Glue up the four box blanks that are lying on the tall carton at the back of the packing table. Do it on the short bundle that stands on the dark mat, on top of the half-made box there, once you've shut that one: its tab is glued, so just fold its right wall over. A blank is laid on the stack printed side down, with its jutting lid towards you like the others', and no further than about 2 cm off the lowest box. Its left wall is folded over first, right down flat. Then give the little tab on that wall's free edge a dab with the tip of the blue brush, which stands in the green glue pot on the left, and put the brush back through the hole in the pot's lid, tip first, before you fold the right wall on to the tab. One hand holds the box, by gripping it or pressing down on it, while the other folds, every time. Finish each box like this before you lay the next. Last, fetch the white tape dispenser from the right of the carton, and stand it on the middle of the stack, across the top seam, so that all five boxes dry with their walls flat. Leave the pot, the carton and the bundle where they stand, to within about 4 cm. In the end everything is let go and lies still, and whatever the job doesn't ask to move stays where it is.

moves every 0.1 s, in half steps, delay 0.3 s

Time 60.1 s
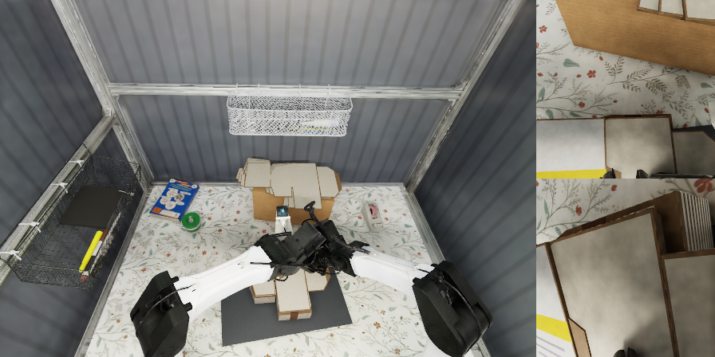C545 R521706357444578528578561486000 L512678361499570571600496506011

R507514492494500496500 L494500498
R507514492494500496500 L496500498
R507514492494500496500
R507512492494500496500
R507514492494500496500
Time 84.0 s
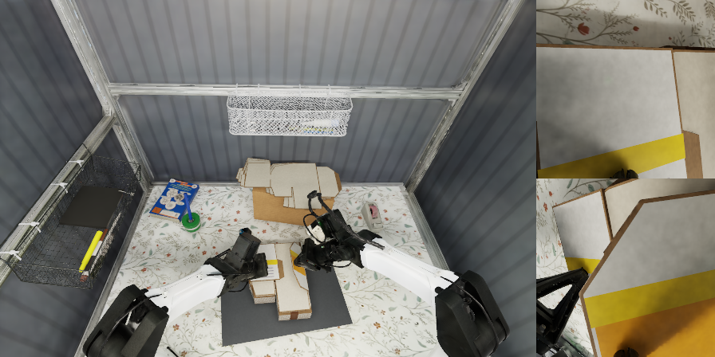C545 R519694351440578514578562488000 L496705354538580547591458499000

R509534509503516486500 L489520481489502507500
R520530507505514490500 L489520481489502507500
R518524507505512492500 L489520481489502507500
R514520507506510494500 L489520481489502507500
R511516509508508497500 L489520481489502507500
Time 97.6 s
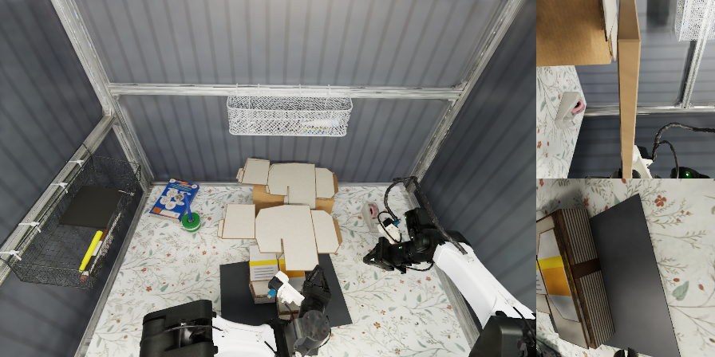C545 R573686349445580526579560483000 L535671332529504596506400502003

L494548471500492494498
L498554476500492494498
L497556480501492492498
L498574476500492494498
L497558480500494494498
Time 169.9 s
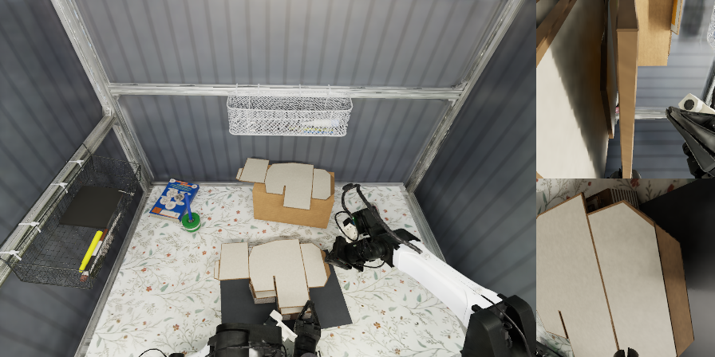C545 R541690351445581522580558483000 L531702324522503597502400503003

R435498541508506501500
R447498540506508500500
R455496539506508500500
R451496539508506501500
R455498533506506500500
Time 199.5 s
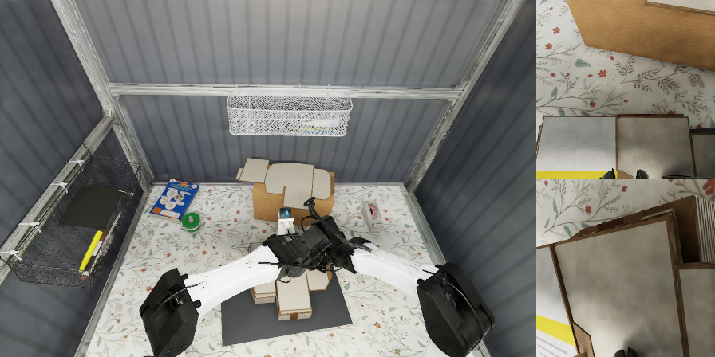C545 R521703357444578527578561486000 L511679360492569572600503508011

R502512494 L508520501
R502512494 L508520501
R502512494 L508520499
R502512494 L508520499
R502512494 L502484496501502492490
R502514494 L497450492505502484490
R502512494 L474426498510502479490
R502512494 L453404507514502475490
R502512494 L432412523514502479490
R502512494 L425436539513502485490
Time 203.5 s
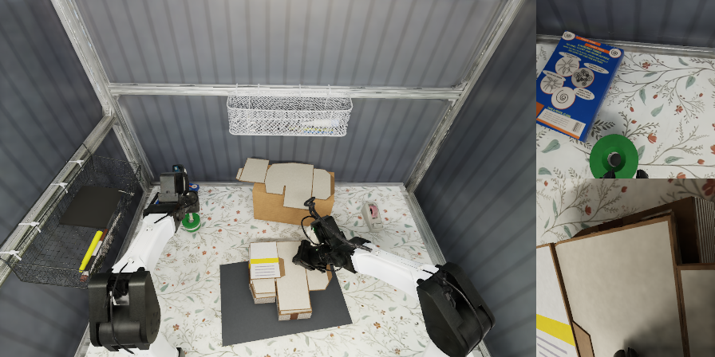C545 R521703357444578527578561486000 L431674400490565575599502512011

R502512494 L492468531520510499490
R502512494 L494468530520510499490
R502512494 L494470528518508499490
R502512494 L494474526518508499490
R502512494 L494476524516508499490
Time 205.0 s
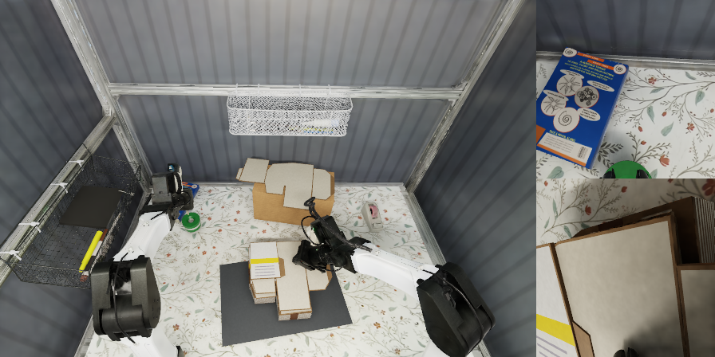C545 R521703357444578527578561486000 L426676406493560580600501508011

R502512494 L500494498
R502512494 L500494498
R502512494 L500496498
R502512494 L498496496
R502512494 L500496498
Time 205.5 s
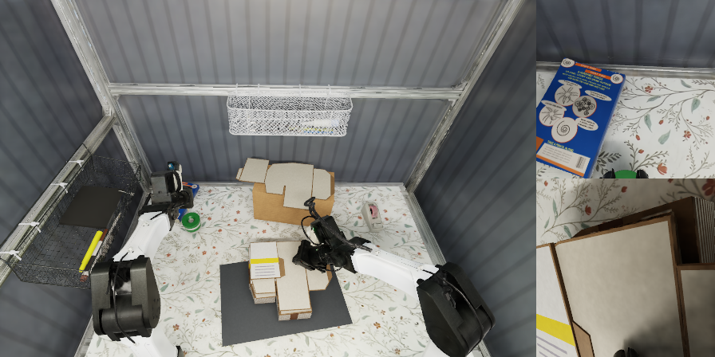C545 R521703357444578527578561486000 L427674407494558581600501506011

R502514494 L500496498
R502512494 L498496498
R502512494 L500496498
R502512494 L500496498
R502514494 L500496498
R502512494
R502512494
R502512494
R502512494
R502512494 L500526502494500500490
R502512494 L500550504488500499490
R502512494 L500574506482500497490
R502512494 L499594508478500496490
R502514494 L500588506480500497490
R502512494 L500582504480500497490
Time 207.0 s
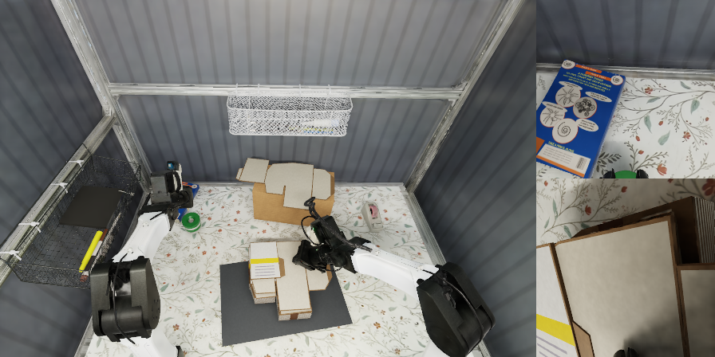C545 R521703357444578527578561486000 L427675407494558581600501506011

R502512494 L500570502484500499490
R502512494 L498568504484500499490
R502512494 L498562504486500499490
R502512494 L500558502486500497490
R502512494 L500552502488500497490
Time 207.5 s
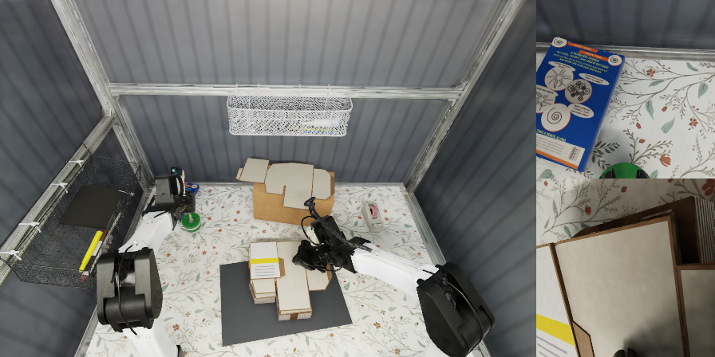C545 R521703357444578527578561486000 L427685408495564576600501506011

R502512494 L500552502488500497490
R502512494 L498554502488500499490
R502512494 L498556502488500499490
R502512494 L498554502488500499490
R502512494 L498550502488500499490
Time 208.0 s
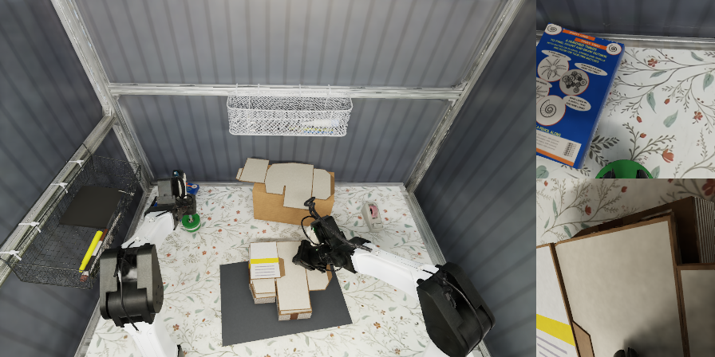C545 R521703357444578527578561486000 L427689408495567574600501506011

R502512494 L498544502490500499490
R502512494 L498538502492500499490
R502512494 L498534500492500499490
R502512494 L498534500492500499490
R502514494 L498534502492500499490
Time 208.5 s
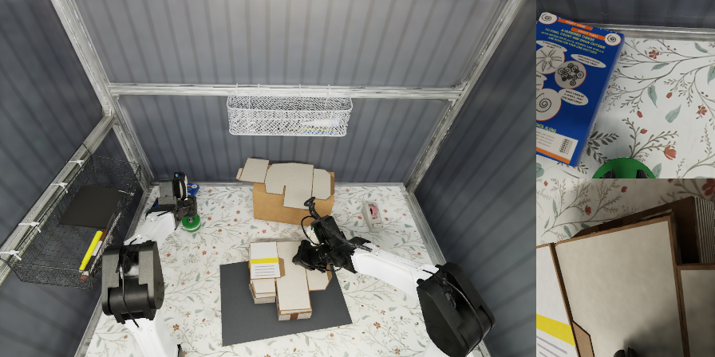C545 R521703357444578527578561486000 L427692408495569573600500506011

R502512494 L498530502494500500490
R502512494 L498518502
R502512494
R502512494
R502514494
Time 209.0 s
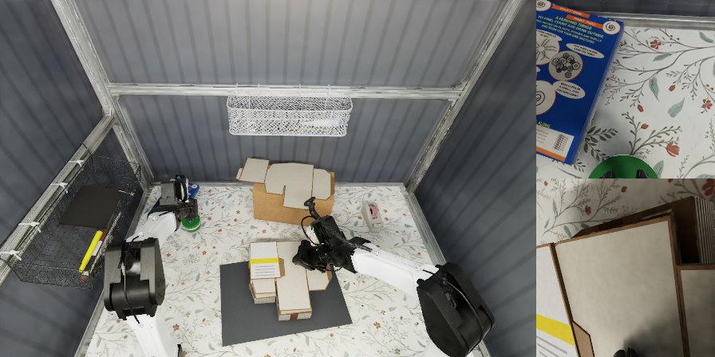C545 R521703357444578527578561486000 L427696408496571570600500506011

R502512494 L498498500500500500530
R502512494 L500498500500500500530
R502512494 L500498500500500500523
R502512494
R502514494
R502514494
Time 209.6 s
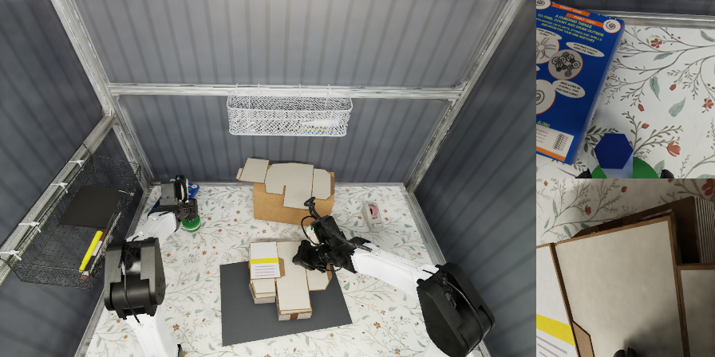C545 R521703357444578527578561486000 L426696408495571570600500506039

R502512494
R502512494 L502472474
R502512494 L504446446
R502512494 L525440430498502496500
R502512494 L546438423496502494500
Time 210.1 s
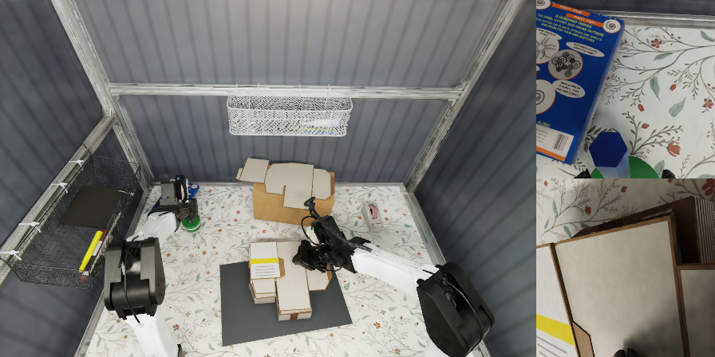C545 R521703357444578527578561486000 L426696408495571570600500506040

R502512494 L557456432495504492500
R502512494 L573486431487504487500
R502512494 L581502430483504485500
R502512494 L585504430483502483500
R502512494 L560500446487500487500
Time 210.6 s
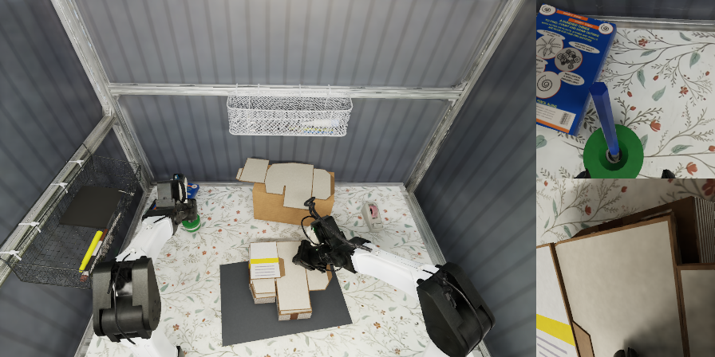C545 R521703357444578527578561486000 L433685398498571570600498504040

R502512494 L558498446489500487460
R502512494 L562500442489500487460
R502512494 L575500435487500485483
R502512494 L562496446489500487500
R502512494 L556498448489498487500
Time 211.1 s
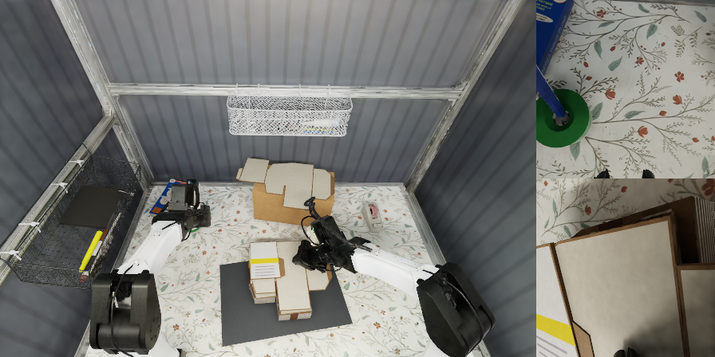C545 R521703357444578527578561486000 L446686389506576565600491501000

R502512494 L558504444487498487500
R502512494 L569504435487498487500
R502512494 L556502446489500489500
R502512494 L552502446489498489500
R502514494 L552502446489496489500
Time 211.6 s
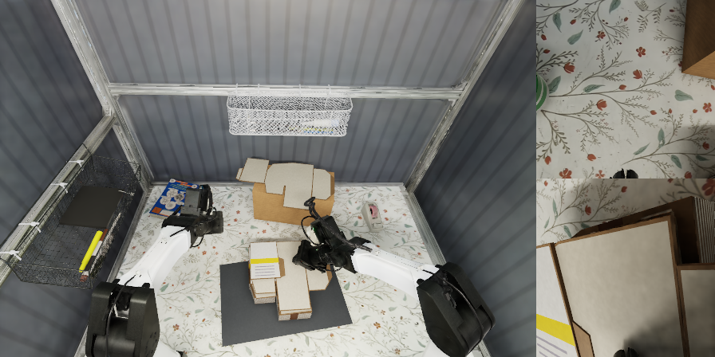C545 R521703357444578527578561486000 L460685381514579560599484498000

R502514494 L567504437487498487500
R502512494 L552502446489498491500
R502512494 L548502447489496491500
R502512494 L550504445489496489500
R502512494 L563504438487498487500
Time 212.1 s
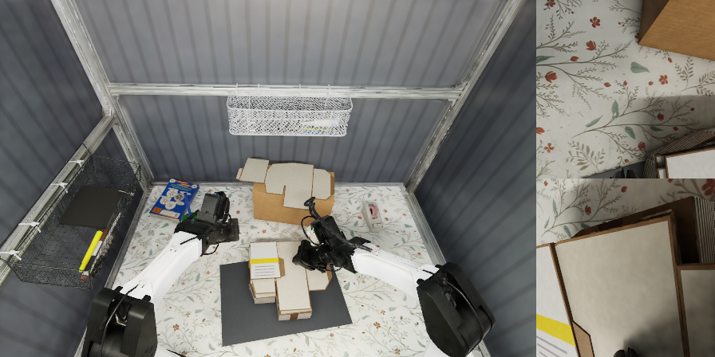C545 R521703357444578527578561486000 L474685373522581555597477495000

R502512494 L548502447489498491500
R502514494 L546506449489496491500
R502512494 L550510447487496489500
R502512494 L562514440487498487500
R502512494 L544512451489498491500
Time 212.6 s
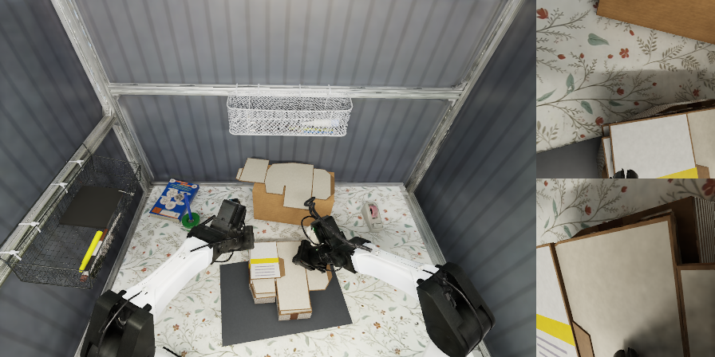C545 R521703357444578527578561486000 L485686366528582550596471495000

R502512494 L531534458489496489500
R502512494 L525550464489496489500
R502514494 L527562462489498487500
R502512494 L528544472493500487500
R502512494 L520536479497500490500
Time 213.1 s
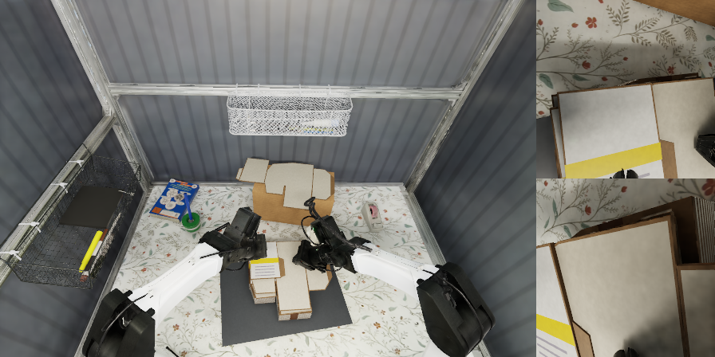C545 R521703357444578527578561486000 L493691359532584544594466497000

R502512494 L511534485499500492500
R502512494 L505536482
R502512494 L505526484
R502512494 L505520486
R502512494 L503520486
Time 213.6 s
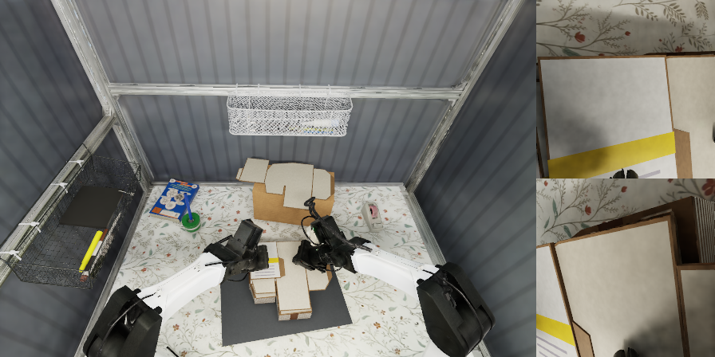C545 R521703357444578527578561486000 L495699355535584542593462498000

R502512494 L501524482
R502512494 L499524482
R502512494 L501520482
R502512494 L497524480
R502512494 L496524478
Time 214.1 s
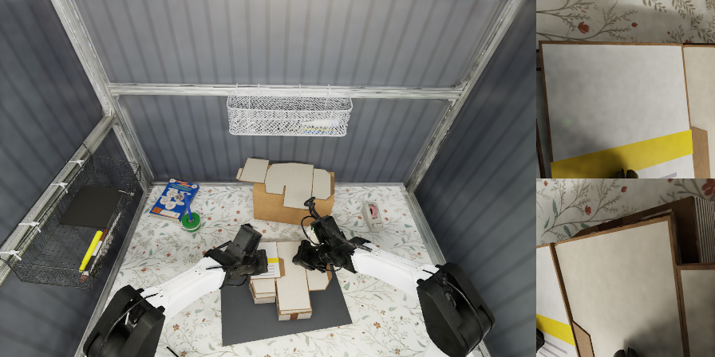C545 R521703357444578527578561486000 L495702354536583543592461497000

R502512494 L494524473494500504500
R502512494 L494524473492500503500
R502512494 L492524471492500503500
R502512494 L492524471490500505500
R502512494 L492524471490500505500
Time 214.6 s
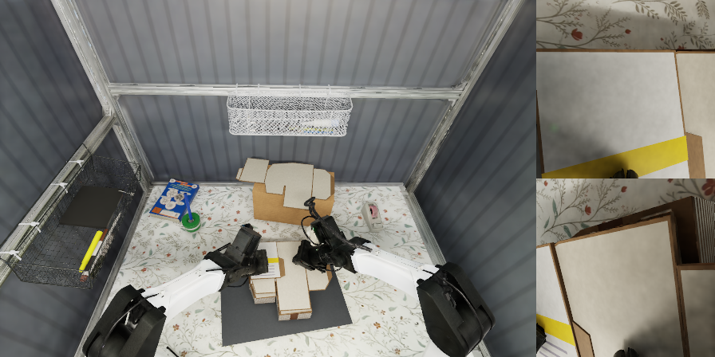C545 R521703357444578527578561486000 L496702355538581545591459496000

R502512494 L490524473490500505500
R502512494 L490524475490500505500
R502512494 L489520479490500505500
R502512494 L489520481489500507500
R502512494 L489520483491500507500
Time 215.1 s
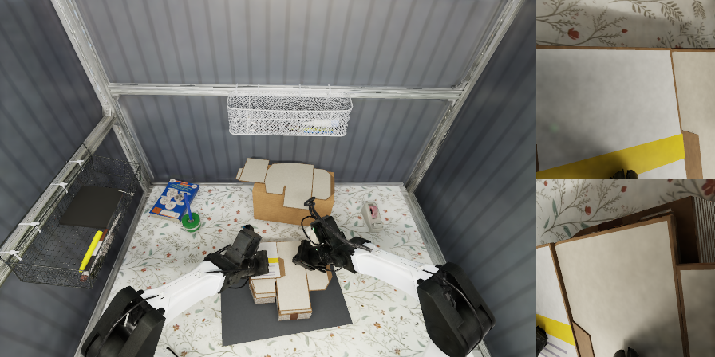C545 R521703357444578527578561486000 L497702354539580546591458496000

R502512494 L489520483491500507500
R491484513510500505500 L489520483491500507500
R480456533523500514500 L489520483490500505500
R499422520521498520500 L489520483490502505500
R518386507518494523500 L489520483490502505500
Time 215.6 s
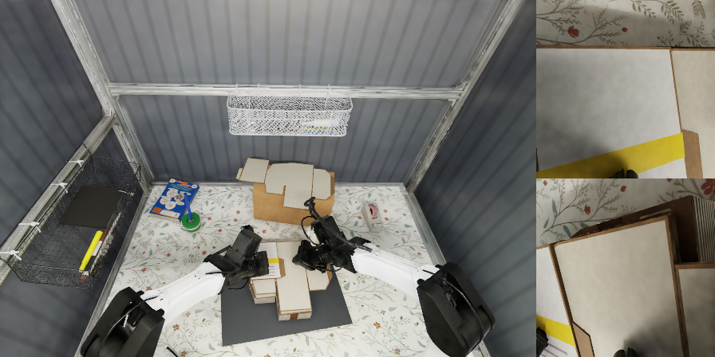C545 R521703357444578527578561486000 L497702354539580546591458496000

R542390501516494527500 L489520483491500507500
R550402498516490529500 L487520485491500507500
R555438488512486529500 L487520485491500507500
R531458492510484523500 L489520485492500505500
R529456492512482525500 L489520485492500505500
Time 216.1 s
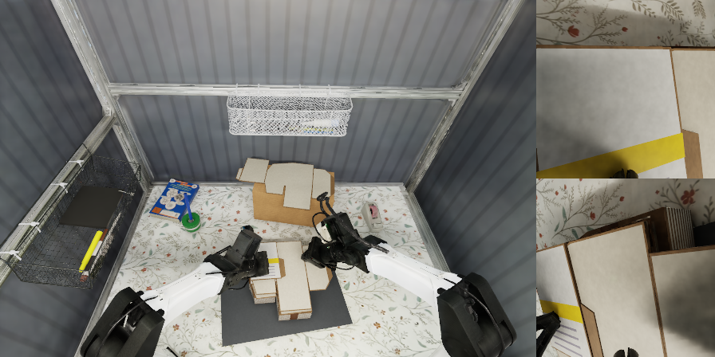C545 R531694356441575530575565486000 L497702354539580546591458496000

R531446494516482525500 L489520485491500507500
R547444493518482527500 L489520485491502507500
R532444500520484526500 L489520485491502507500
R528458498518482525500 L489520487491500507500
R532470494518480527500 L489520485491500507500
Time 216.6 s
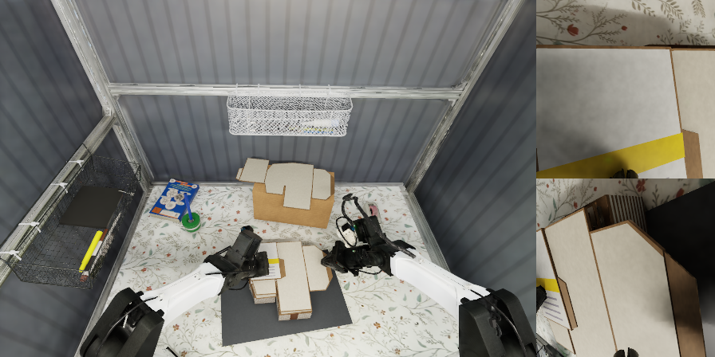C545 R546695352436573525571568483000 L497702354539580546591458496000

R543478493516480527500 L489520485491500507500
R526502502518480527500 L489520487491500507500
R499524508518478527500 L487520487491500507500
R483536511516480527500 L487520487491500507500
R476536520518482525500 L487520487491500507500
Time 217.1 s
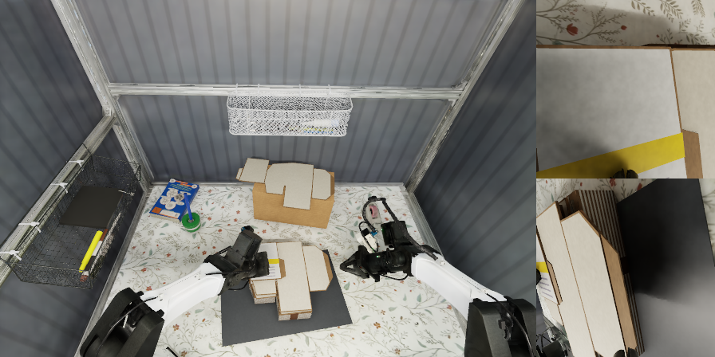C545 R559697348429567523565574484000 L497702354539580546590458496000

R477520534524486524500 L487520487491500507500
R475514540526488524500 L487520487491500507500
R477504540526490522500 L487520487491500507500
R471490538527494518500 L487520487491500507500
R465478538525494516500 L487520487491500507500
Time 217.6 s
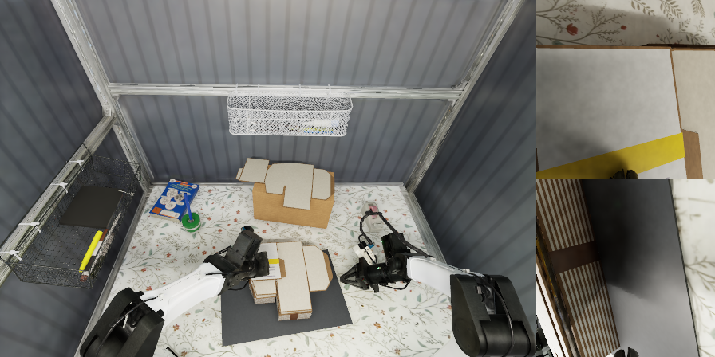C545 R558712344423562513560578485000 L497702354539580546590458496000

R461472535523496516500 L487520487491500507500
R463470535521496516500 L487520487491500507500
R464472531517496513500 L487520487491500507500
R464470529517496513500 L487520487491500507500
R462470529515496513500 L487520487491500507500
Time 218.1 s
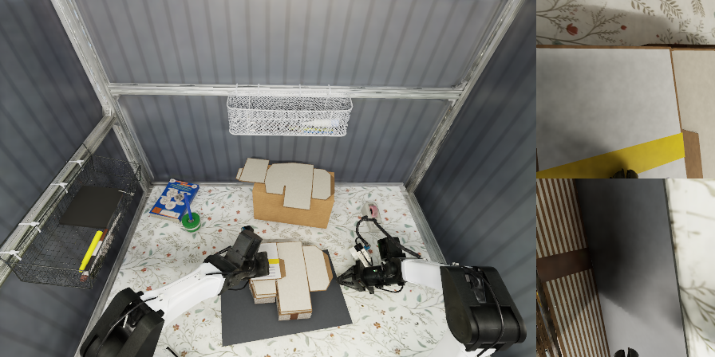C545 R556715345421560515559580489000 L497702354539580546590458496000

R462472527515498513500 L487520487491500507500
R466472528515498513500 L487520487491500507500
R472472528515498511500 L487520487491500507500
R476470530515498511500 L487520487491500507500
R480470531517498511500 L487520487491500507500
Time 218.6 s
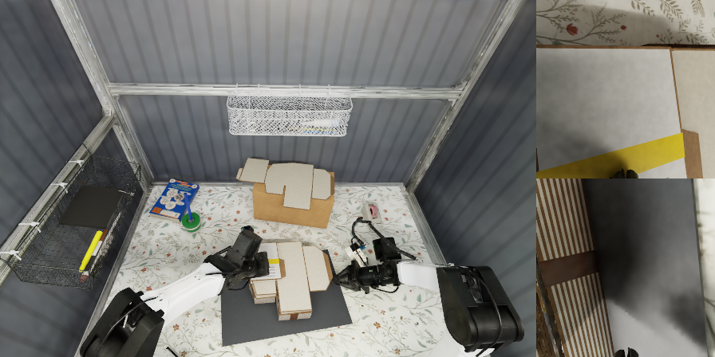C545 R552715345420559515558581489000 L497702354539580546590458496000

R480472531517496509500 L487520487491500507500
R480472529517496509500 L487520487491500507500
R480472529515496509500 L487520487491500507500
R482472527515496509500 L487520487491500507500
R486474525513498509500 L487520487491500507500
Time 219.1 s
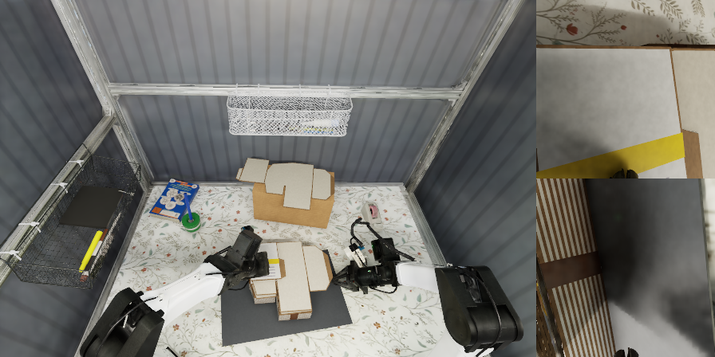C545 R552715346420558515557581489000 L497702354539580546590458496000

R491480519510498507500 L487520487491500507500
R495488512506498504500 L487520487491500507500
R498494504 L487520487491500507500
L487520487491500507500
R500502496 L487520487491500507500
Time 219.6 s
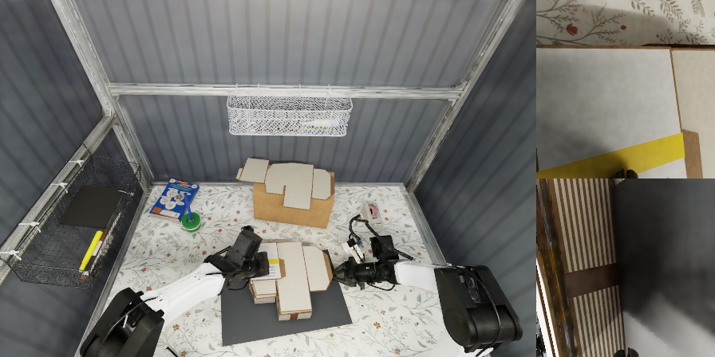C545 R550711349418554518554584495000 L497702353539580546590458496000

R502504498 L487520487491500507500
R502504498 L487520487491500507500
R502504498 L487520487491500507500
L487520487491500507500
L487520487491500507500
L487520487491500507500
L487520487491500507500
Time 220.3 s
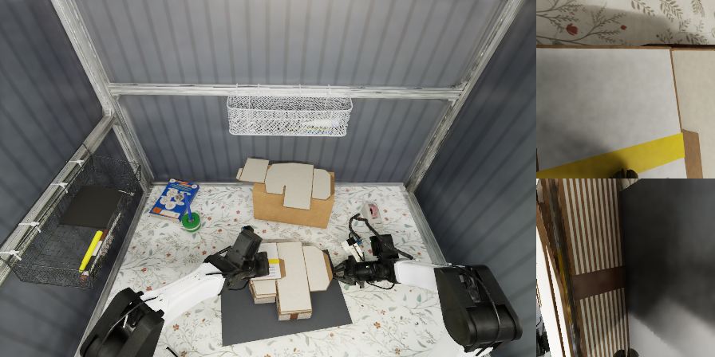C545 R549711349417554518554584495000 L497702353539580546590458496000

L487520487491500507500
R486496497 L487520487491500507500
R470492496 L487520487491500507500
R468470496 L487520487491500507500
R476448498 L487520487491500507500
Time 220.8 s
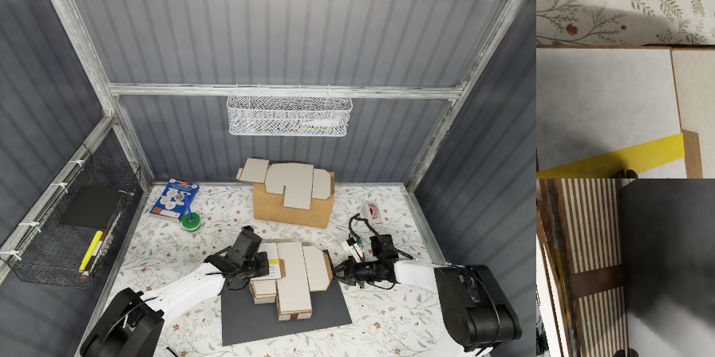C545 R549711349417554517554584495000 L497702353539580546590458496000

R486428505502508496500 L487520487491500507500
R487414509502508494500 L487520487491500507500
R471414508497512480500 L487520487491500507500
R462422505492516467500 L487520487491500507500
R446438502487518459500 L487520487491500507500
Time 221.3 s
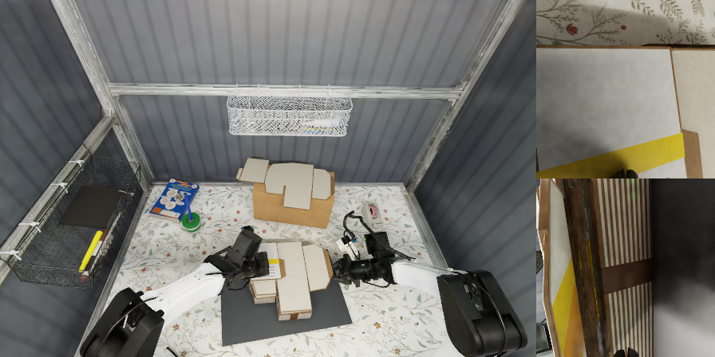C545 R543703348417553516553585497000 L497702353539580546590458496000

R446456502485524455500 L487520487491500507500
R470482502487524463500 L487520487491500507500
R469508508487526463500 L487520487491500507500
R463528515485526461500 L487520487491500507500
R454530523489524463500 L487520487491500507500
